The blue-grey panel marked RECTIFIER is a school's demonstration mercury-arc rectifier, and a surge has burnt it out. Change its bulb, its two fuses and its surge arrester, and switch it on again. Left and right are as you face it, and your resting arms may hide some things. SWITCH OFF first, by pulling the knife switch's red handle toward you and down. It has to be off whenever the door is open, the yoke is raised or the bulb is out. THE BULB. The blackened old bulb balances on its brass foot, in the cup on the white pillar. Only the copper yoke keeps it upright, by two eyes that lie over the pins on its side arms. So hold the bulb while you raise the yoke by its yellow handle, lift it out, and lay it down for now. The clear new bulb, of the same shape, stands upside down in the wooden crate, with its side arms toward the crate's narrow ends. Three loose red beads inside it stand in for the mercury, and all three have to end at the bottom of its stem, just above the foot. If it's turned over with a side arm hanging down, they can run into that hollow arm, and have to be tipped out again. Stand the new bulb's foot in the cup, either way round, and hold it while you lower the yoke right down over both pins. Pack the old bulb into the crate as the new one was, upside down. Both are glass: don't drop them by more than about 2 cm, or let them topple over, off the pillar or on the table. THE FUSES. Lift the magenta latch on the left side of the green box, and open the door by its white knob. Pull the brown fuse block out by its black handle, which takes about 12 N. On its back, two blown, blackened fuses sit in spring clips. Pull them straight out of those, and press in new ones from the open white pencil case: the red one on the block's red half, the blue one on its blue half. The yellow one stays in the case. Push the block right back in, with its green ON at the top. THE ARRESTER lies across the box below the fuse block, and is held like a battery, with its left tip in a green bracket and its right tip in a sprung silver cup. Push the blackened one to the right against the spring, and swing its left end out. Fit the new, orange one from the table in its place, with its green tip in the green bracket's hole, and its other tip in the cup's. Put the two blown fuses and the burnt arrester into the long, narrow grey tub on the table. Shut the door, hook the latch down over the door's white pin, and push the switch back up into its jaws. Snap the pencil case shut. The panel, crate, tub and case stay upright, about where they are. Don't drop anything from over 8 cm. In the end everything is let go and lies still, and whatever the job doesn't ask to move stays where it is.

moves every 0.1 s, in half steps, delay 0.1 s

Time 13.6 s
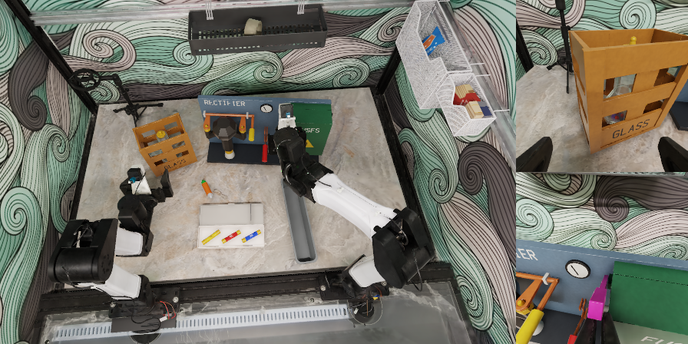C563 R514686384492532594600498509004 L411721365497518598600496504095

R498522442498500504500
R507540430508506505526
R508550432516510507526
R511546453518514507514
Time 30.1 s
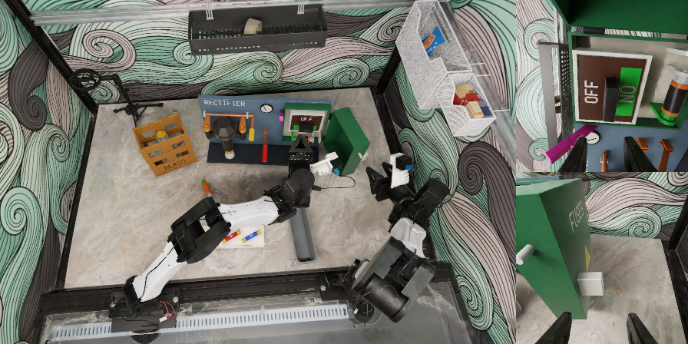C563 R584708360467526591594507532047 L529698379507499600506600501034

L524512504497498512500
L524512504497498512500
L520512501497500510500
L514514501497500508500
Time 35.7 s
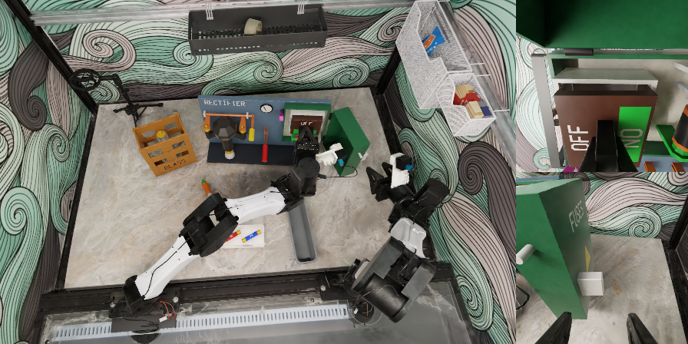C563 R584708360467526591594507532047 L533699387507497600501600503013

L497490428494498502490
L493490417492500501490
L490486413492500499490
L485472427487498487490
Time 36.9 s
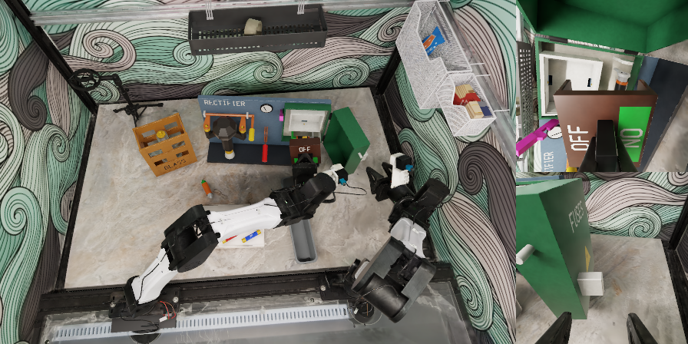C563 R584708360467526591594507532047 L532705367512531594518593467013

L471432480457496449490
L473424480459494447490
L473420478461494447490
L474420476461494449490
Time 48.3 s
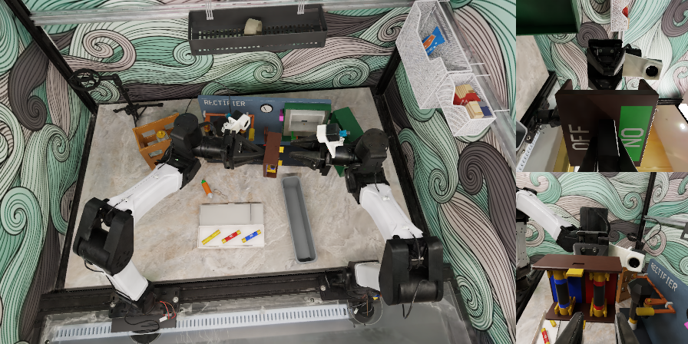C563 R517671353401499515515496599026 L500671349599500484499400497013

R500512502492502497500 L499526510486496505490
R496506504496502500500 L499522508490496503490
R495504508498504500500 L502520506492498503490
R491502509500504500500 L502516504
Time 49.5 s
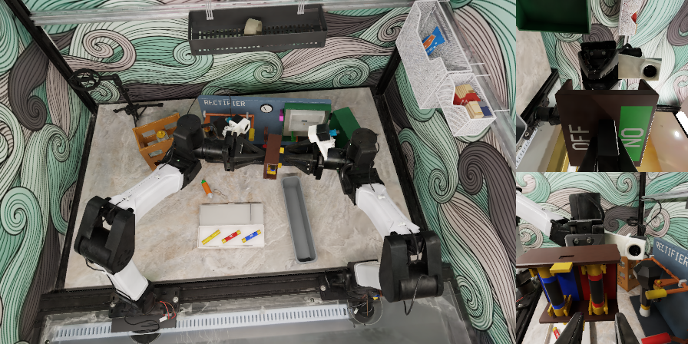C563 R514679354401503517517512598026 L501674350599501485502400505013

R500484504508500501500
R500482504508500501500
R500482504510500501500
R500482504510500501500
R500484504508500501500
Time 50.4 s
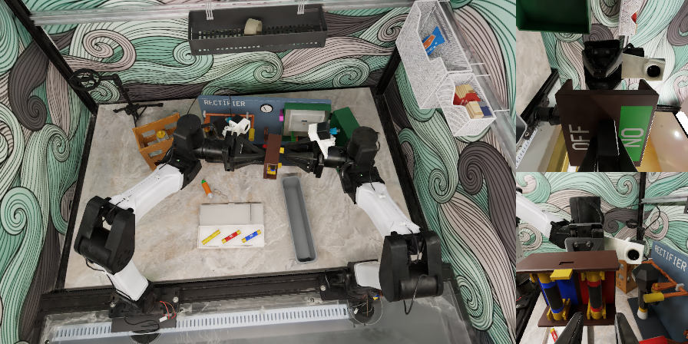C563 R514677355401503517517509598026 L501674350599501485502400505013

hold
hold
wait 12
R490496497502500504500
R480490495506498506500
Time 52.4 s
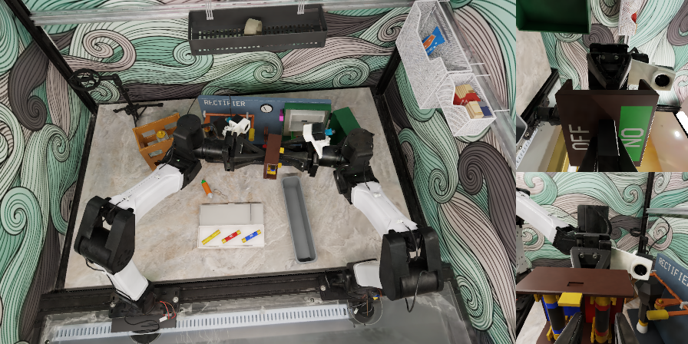C563 R509674354401499514514503599026 L501674350599501485502400505013

R480510507496504502500
R489508507496504502500
R500504506496504502500
R502504504
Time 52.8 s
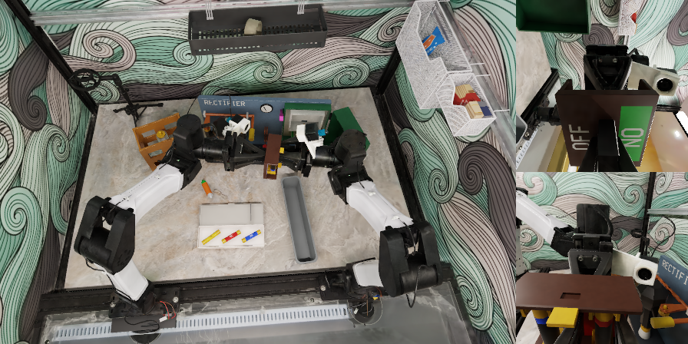C563 R506674354401498514514503599026 L501674350599501485502400504013

R500506502
R500506502
R500508502494502500474
R500508500496502500474
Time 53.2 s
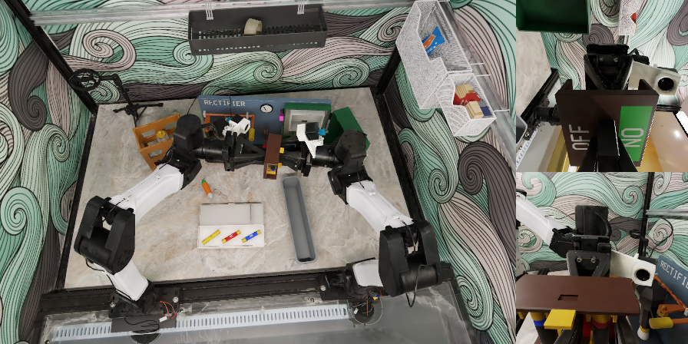C563 R506674355401498515515503599019 L501674350599501485502400504013

R500508500496500500489
R500508498496500500489
R500508498498500498489
R500506498
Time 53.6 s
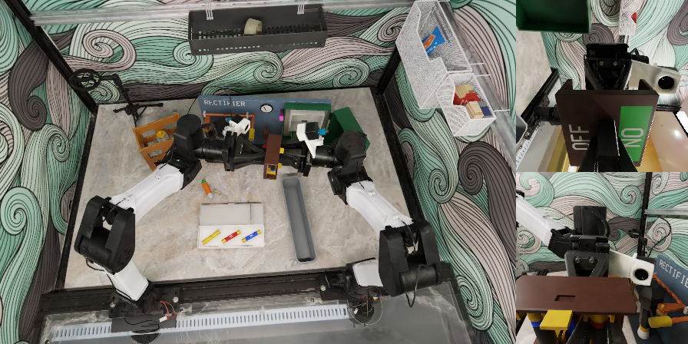C563 R506674355401498516516504599012 L501674350599501485502400505013

R500506498
R500506498
R500504498
R520506495
R541504493
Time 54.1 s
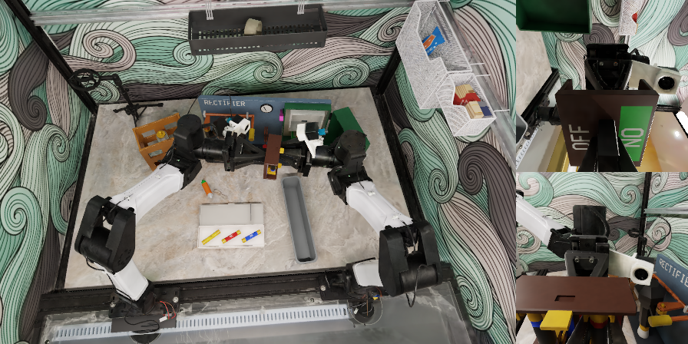C563 R506675355401498516516504599012 L501675350599501485502400505013

R553508485496502498490 L500496498
R565510484494504496490 L496496502
R565516484487514489490 L489494509
R553522479483518483490 L489494507
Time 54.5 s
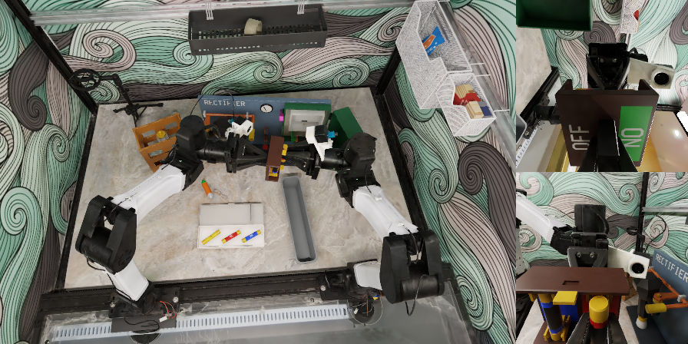C563 R513676353402500519519506598012 L501675350599502485502400505013

R540524469480522477490 L500494496
R538526468478528472490 L505496490
R540530475474534470490 L505496490
R543530479474538468490 L503496492
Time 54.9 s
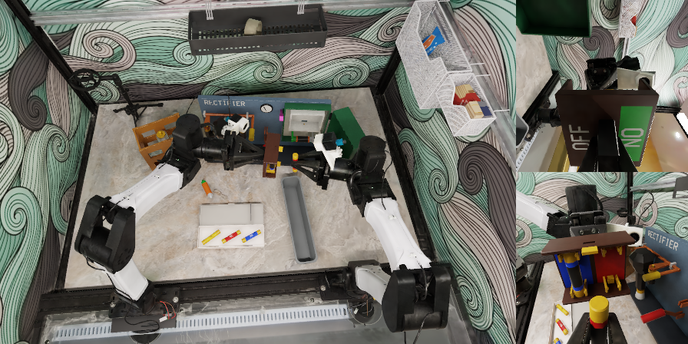C563 R519680348405513529530514594012 L500675352599501486502400504013

R544532477472538468490 L502496494
R544530477474538468490 L502496494
R546526477474538468490 L502496494
R546524477474540468490 L502496494
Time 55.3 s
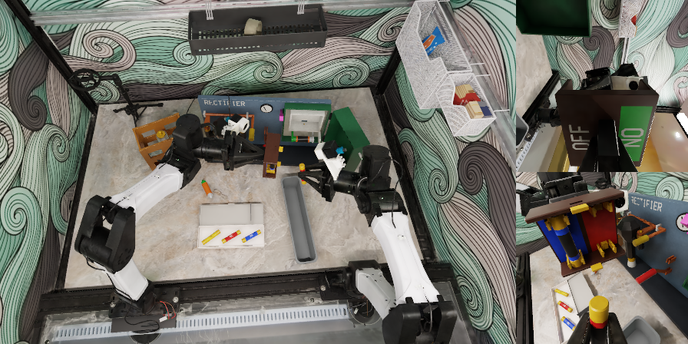C563 R525686343415533541549522584012 L500675351599501486502400504013

R546520477476540466490 L500496496
R548518477476540466490 L498496498
R546518477474540468490
R544520477474542470490
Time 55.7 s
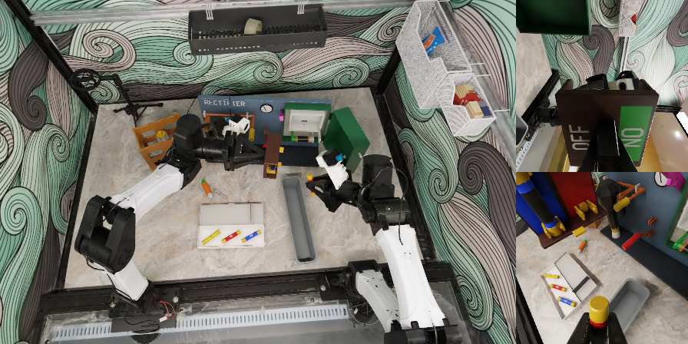C563 R531691337430553548567523571012 L500674351599501486502400504013

R538528476474542470490
R532530474474542470490
R524536476474542470490
R518540477474544472490
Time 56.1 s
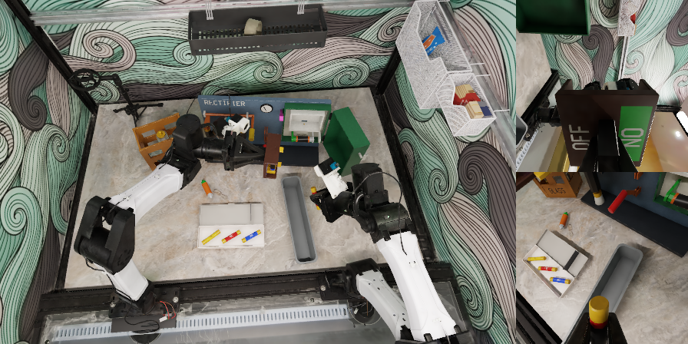C563 R534699330448572546580521557012 L500674351599501486502400504013

R510544477474544474490
R505554478472546474490
R507538492481538483490
R505544490479538483490
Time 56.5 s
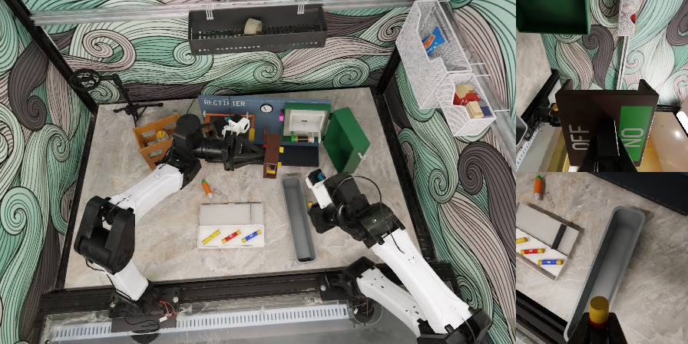C563 R533708323466586537588515545012 L500674351599501486502400504013

R499548486479540483490
R495536490485530487490
R493540487483530487490
R493536489485532489490
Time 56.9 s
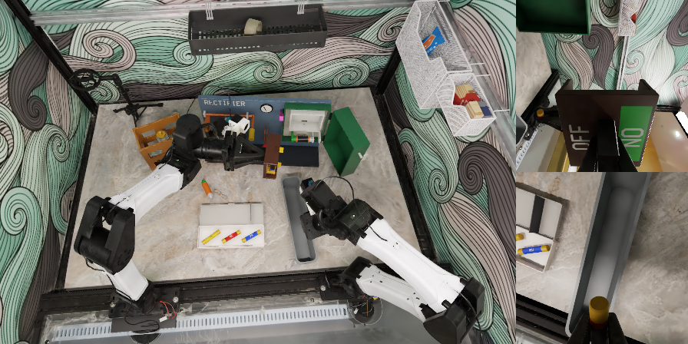C563 R532716318481594528594509534012 L500674351599501486502400504013

R489536485487528489490
R492524493492524493490
R494518498494522496490
R492514499494520496490
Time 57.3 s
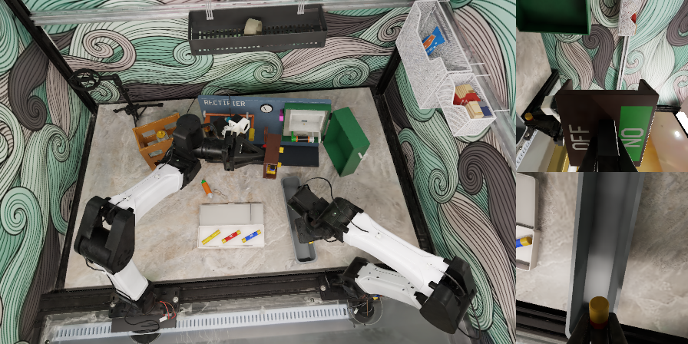C563 R531723315491598520597504524012 L500674351599501486502400504013

R490516497494518496490
R490514497494516496490
R492510499496514498490
R492510499498512498490
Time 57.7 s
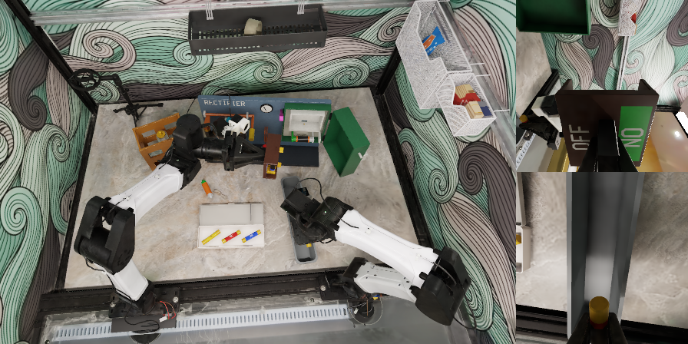C563 R531726313496599515598501519012 L500674351599501486502400504013

R492510499496512498490
R492512499496512498490
R492508501498510498490
R492504501500508502490
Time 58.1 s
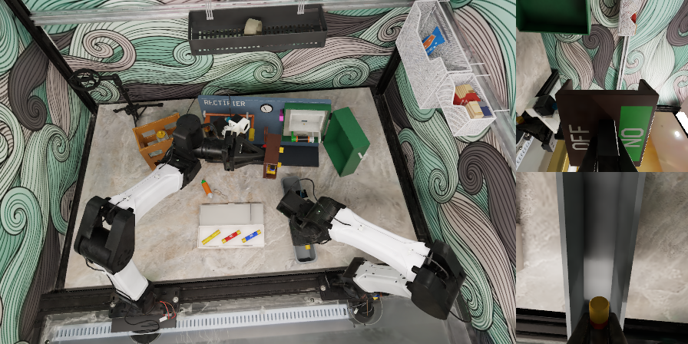C563 R530728312500599511599498516012 L500674351599501486502400504013

R492498503502506502490
R494498506502506504490
R493496508502506504490
R493496508502506504490
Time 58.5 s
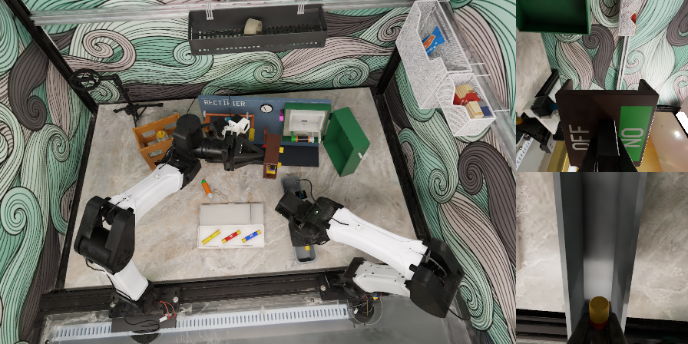C563 R530729311501599511599498515012 L500674351599501486502400504013

R493496508502506504490
R492498505
R494498506
R494498506
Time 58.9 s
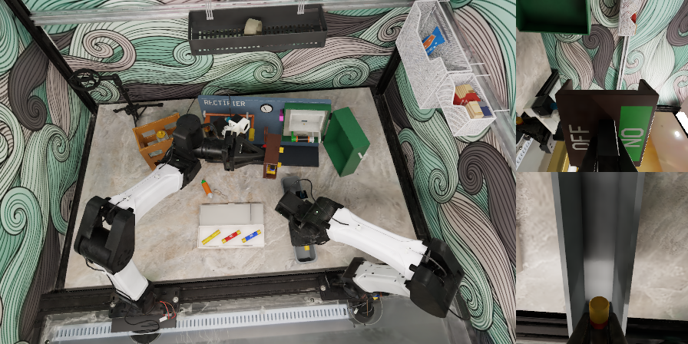C563 R530729312500599511599498513012 L500674351599501486502400504013

R496496504
R496496502
R498496502
R498496502
R498496502
hold
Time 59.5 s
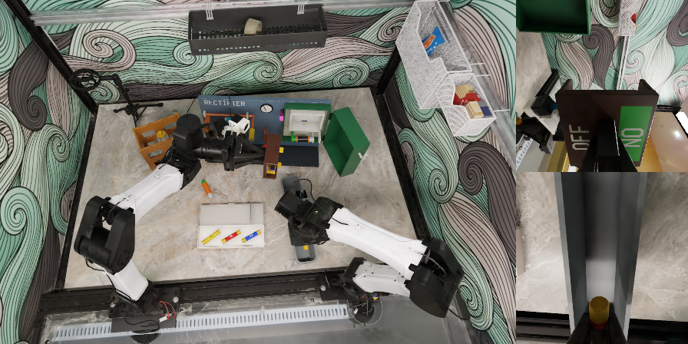C563 R529728312499599511599499513012 L500674351599501486502400504013

hold
hold
hold
R502522502
R502544504
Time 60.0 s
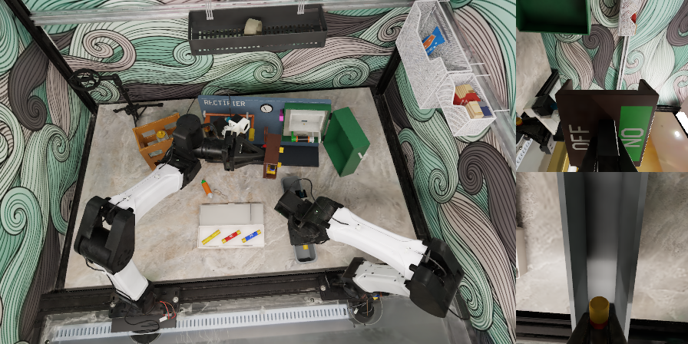C563 R529728312499599512599500513012 L500674351599501486502400504013

R504566502502500498490
R506578500
R500576504
R495574508
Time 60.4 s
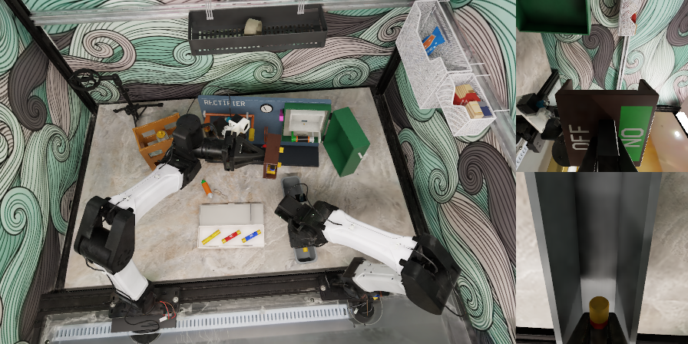C563 R530737312500599511599498512012 L500674351599501486502400504013

R495550508
R497528508
R495510508
R502510502
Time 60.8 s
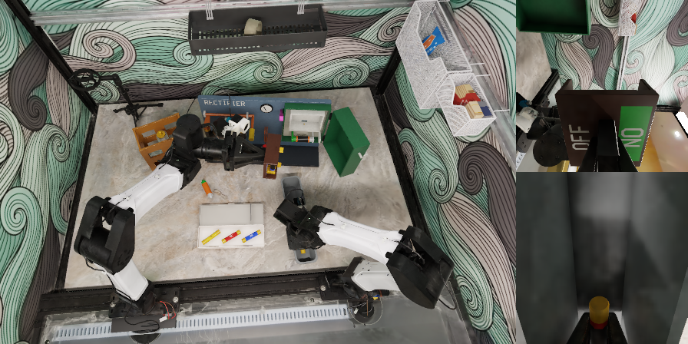C563 R529744313499599512599499512012 L500674351599501486502400504013

R506510498500498498514
R510510497500498496507
R510510495500498496505
R508508497
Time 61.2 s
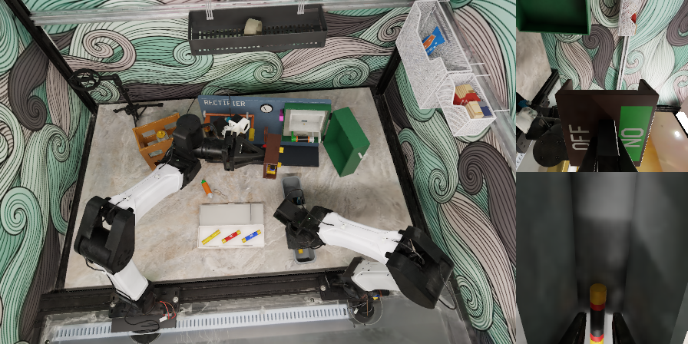C563 R529744313498599512599500512021 L500674351599501486502400504013

R506504498
R504500500
R504500500
hold
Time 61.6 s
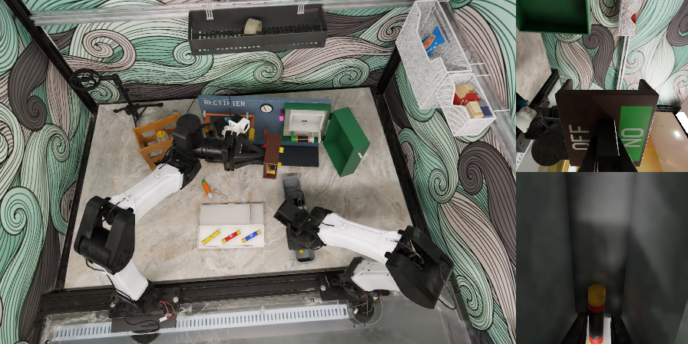C563 R529745313499599512599500512019 L500674351599501486502400504013

hold
R502464498
R500426498
R494398498500492500500
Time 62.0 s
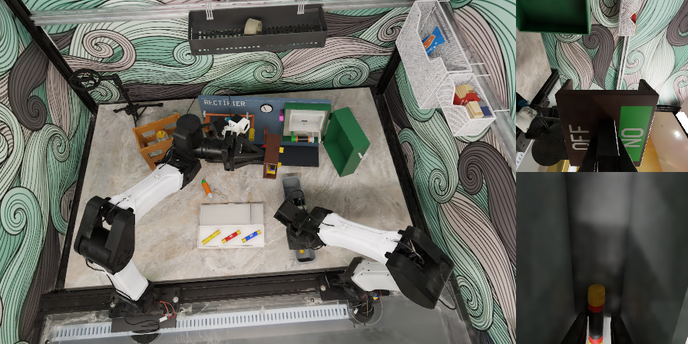C563 R530743313500599513599499513019 L500674351599501486502400504013

R490392495500486500500
R491418483496474494506
R490442475495466490506
R482462477493456489500
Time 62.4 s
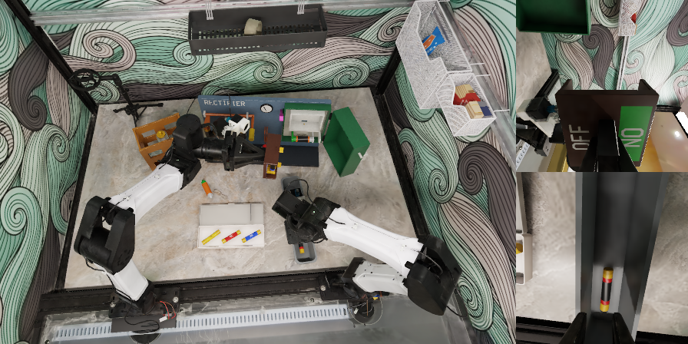C563 R527729314498599515598499520023 L500674351599501486502400504013

R471472484495452492500
R460484491495448492500
R452490495496446496500
R446494498496446498500
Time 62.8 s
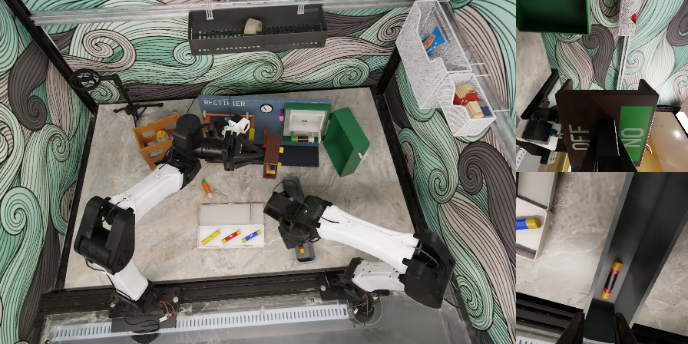C563 R523726312501599512590494543025 L500674351599501486502400504013

R442498502496446500500
R436498504496444502500
R431498505496444504500
R430498503496444504500
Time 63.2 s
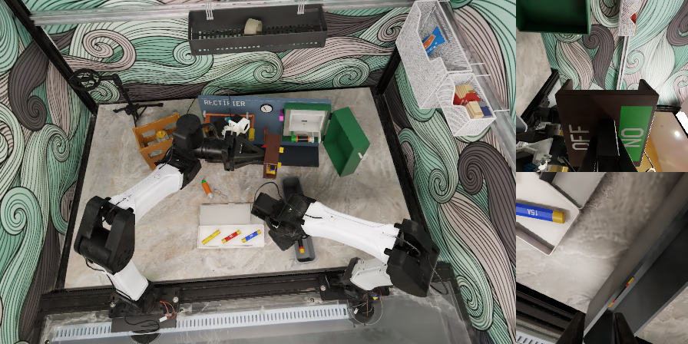C563 R517727312503599510575491565025 L500674351599501486502400504013

R430498503496444504500
R430500501494442504500
R430500501494442504500
R428500501494442504500
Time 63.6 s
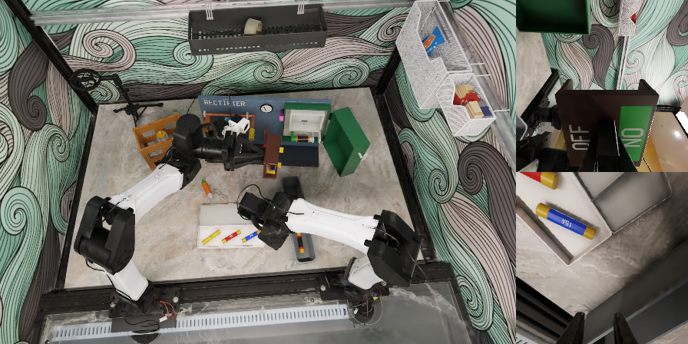C563 R509729314504599510555490583025 L500674351599501486502400504013

R428500499494444504500
R430502497492444503500
R432502497492444503500
R432502497492442503500
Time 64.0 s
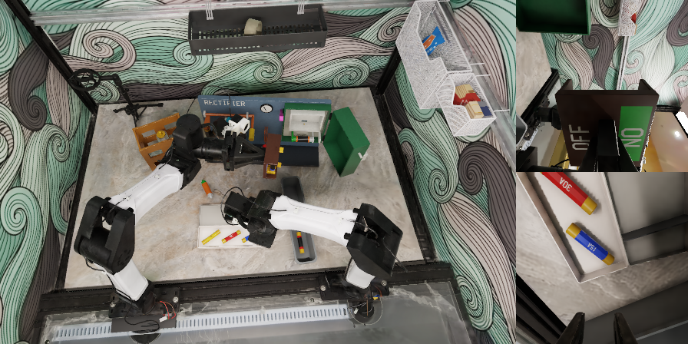C563 R501730315504600509530490595025 L500674351599501486502400504013

R432502495492442503500
R432504493490442503500
R432504493490442501500
R434504494490442499500
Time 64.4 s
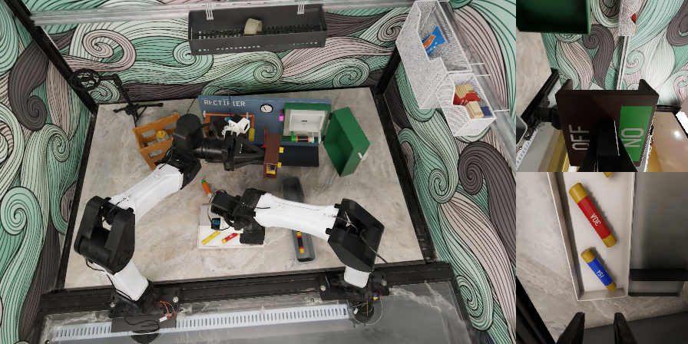C563 R492732317503600508503492600025 L500674351599501486502400504013

R436504492490442499500
R445504488490446499500
R453504487488452497500
R461504485488458497500
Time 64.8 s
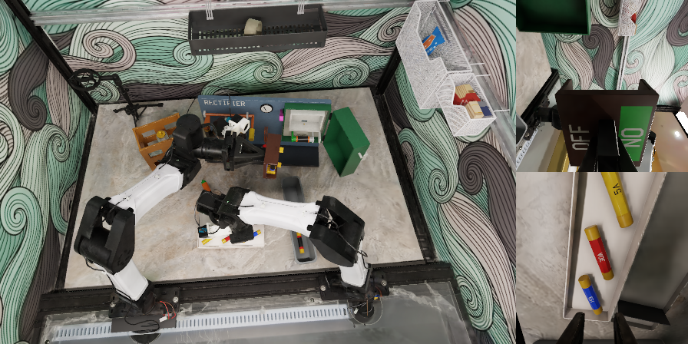C563 R483733319502600508477492597025 L500674351599501486502400504013

R473502484488470499500
R479502483490476499500
R479500483490478499500
R473500484490478499500
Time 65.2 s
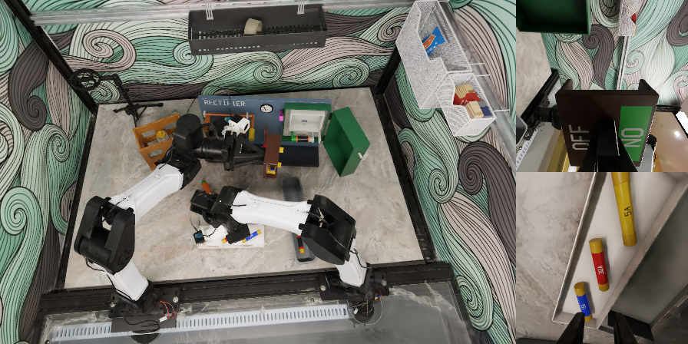C563 R480734319503600508462494592025 L500674351599501486502400504013

R471502484490478499500
R473504484490478499500
R479504485490482499500
R485502483490488499500
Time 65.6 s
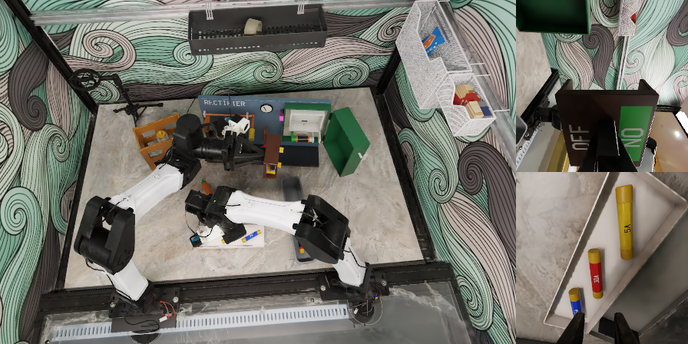C563 R476734320503600508453494588025 L500674351599501486502400504013

R489500483490494499500
R491498483490496499500
R491500483490498501500
R491500481490498501500
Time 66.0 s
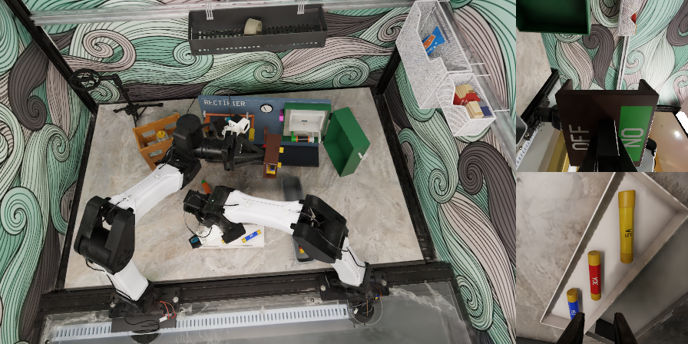C563 R476734320503600507450495587025 L500674351599501486502400504013

R493500484492498501500
R495500488494498502500
R496500494
hold
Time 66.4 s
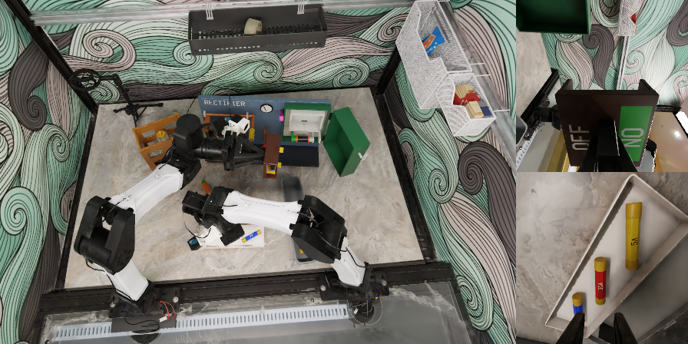C563 R475734318503600504449498586025 L500674351599501486502400504013

hold
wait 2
R500518502
R500534502
R500548504
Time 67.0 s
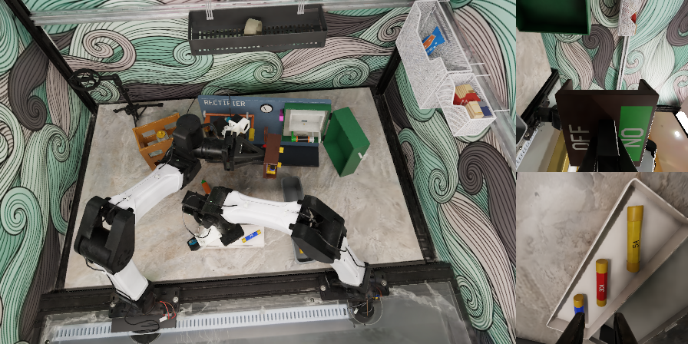C563 R474735317502600503449498586025 L500674351599501486502400504013

R500558502
R498552504
R496546504
R498538504
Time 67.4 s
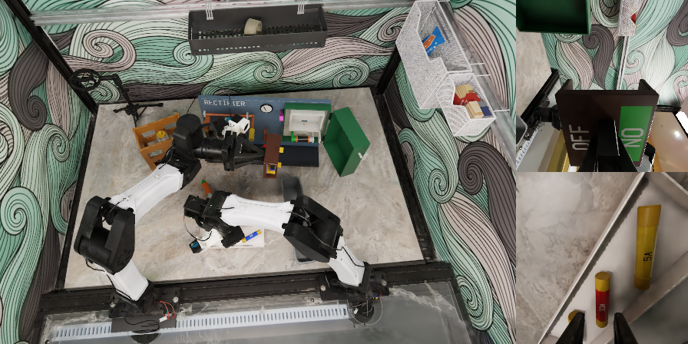C563 R475742317504600503449500586025 L500674351599501486502400504013

R498536504
R500528504
R500520504
R502512502
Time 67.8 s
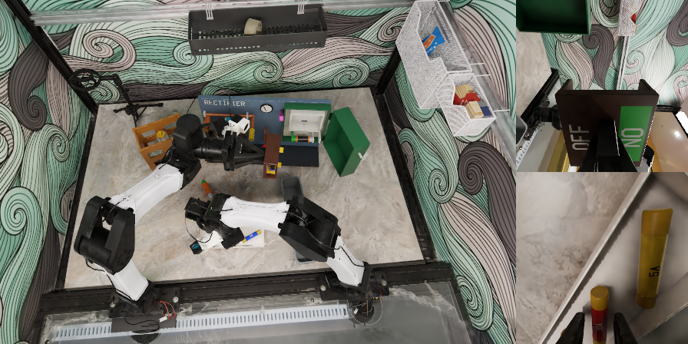C563 R474746318503600503449499586025 L500674351599501486502400504013

R504510502
R506510500
R506510500
R504506500500500500476
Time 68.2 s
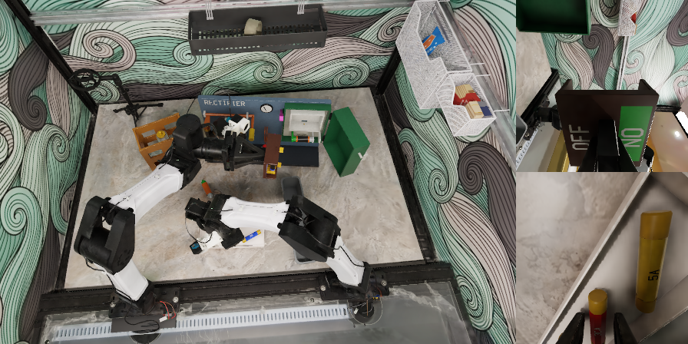C563 R474747318502600503449499586025 L500674351599501486502400504013

R502502502500500500476
R500500502500500500489
R500500500500500500489
R500500500500500500489
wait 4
R504474500500502502490
R506446500500504504490
R514428493501506514490
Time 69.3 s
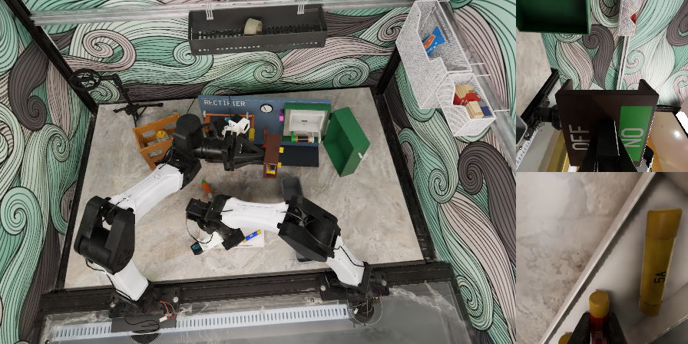C563 R474747317503600503449499586012 L500674351599501486502400504013

R521408487500510524490
R529402482501514540490
R529410480501520548490
R530424478500522554490
